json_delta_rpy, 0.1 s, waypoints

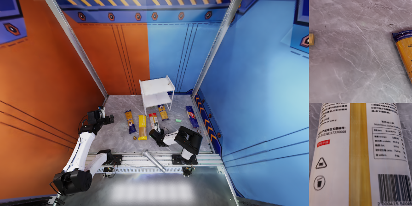R 249 -85 22, 75 12 -65, 20 -98 5, 77. L 284 343 211, 72 10 -69, 14 -99 1, 96. Camera -127 -67 890, 65 0 -76, -1 -100 -1

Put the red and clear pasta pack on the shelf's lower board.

{"right": {"position": {"x": 5.1, "y": -6.0, "z": 64.4}, "rotation": {"roll": 6.6, "pitch": -6.1, "yaw": -2.7}, "grip": 0.38}, "left": {"position": {"x": 0.2, "y": 0.8, "z": -0.8}, "rotation": {"roll": 0.3, "pitch": 0.4, "yaw": -0.1}}}
